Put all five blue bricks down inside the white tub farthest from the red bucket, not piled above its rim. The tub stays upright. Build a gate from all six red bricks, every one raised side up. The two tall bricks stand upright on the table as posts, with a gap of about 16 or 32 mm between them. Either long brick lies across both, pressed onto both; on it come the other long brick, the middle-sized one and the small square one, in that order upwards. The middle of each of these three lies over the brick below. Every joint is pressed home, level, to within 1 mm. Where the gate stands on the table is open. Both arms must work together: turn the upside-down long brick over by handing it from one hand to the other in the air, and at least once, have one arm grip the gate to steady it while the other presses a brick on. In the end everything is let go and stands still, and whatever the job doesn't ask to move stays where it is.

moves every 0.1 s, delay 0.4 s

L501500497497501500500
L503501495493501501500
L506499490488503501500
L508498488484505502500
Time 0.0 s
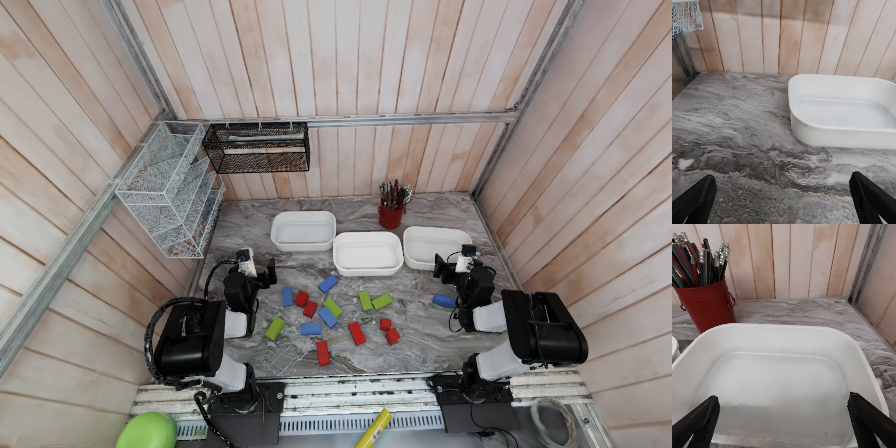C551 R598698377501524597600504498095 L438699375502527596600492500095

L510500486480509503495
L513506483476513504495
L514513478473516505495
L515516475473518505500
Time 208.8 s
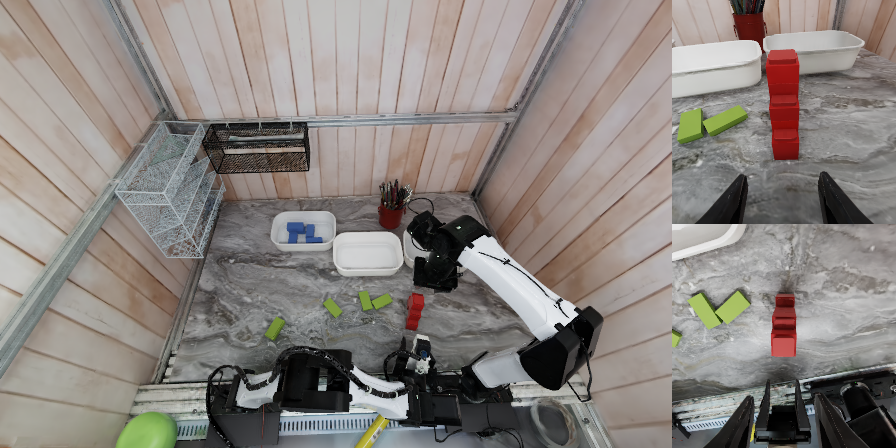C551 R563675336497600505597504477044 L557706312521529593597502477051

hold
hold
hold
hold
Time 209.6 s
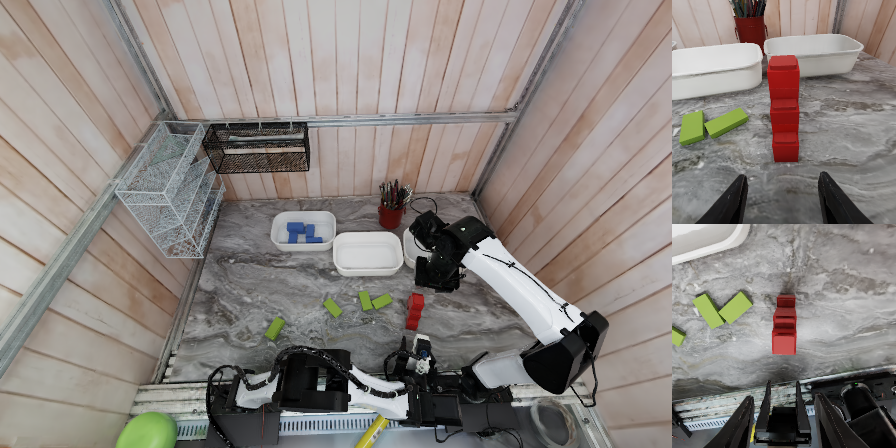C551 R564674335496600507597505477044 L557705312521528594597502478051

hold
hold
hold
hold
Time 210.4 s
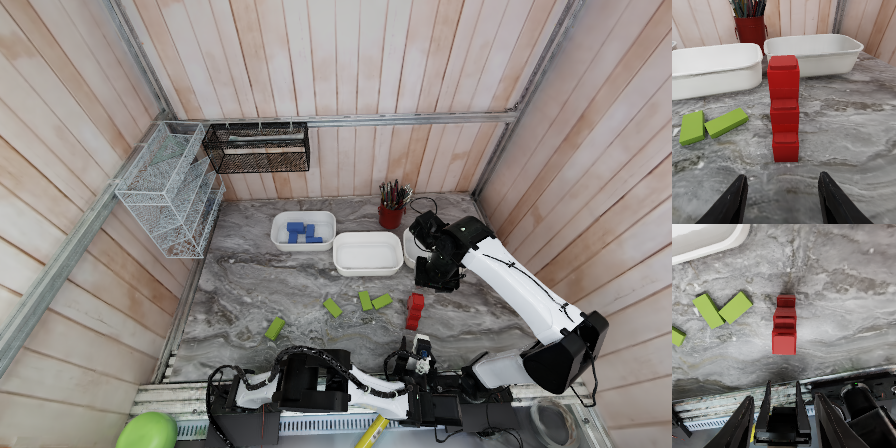C551 R564674335496600507597505477044 L557705312521528594597502478051

done
